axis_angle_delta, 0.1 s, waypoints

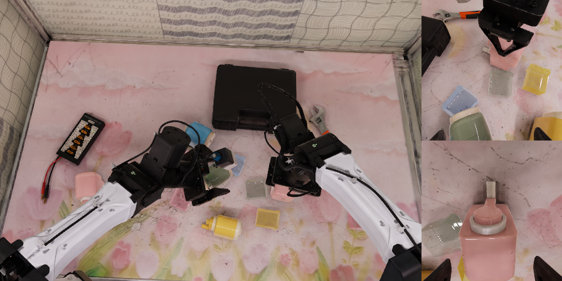R 283 -164 93, 2 -1 -100, -20 -98 1, 77. L 279 9 146, 19 -75 -63, -97 -26 2, 77. Camera 77 22 911, 35 1 -94, 5 -100 0

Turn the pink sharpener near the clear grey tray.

right position: 0.2 0.1 -3.4; rotation: 0.39 -0.90 -0.16 0.6; gripper: 7.6
left position: 1.6 -2.7 0.6; rotation: -0.45 -0.33 -0.83 6.6; gripper: 7.6
